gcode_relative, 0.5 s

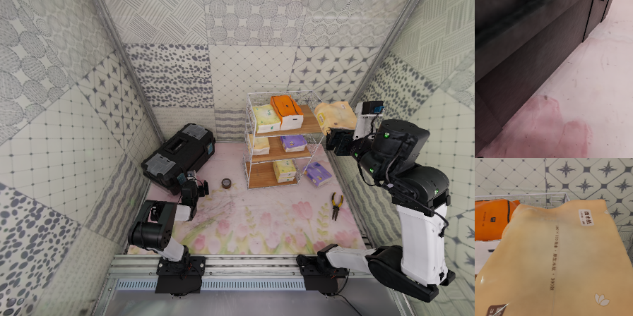R 282 -247 537, 97 2 -25, 2 -100 0, 78. L 378 289 62, 88 7 -47, 9 -100 3, 93. Camera -119 76 892, 63 -1 -77, 0 -100 1

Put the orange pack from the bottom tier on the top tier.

T1 G91 G1 X61.8 Y2.8 Z-4.5 A0.3 B-0.2 C-1.5 S37.6
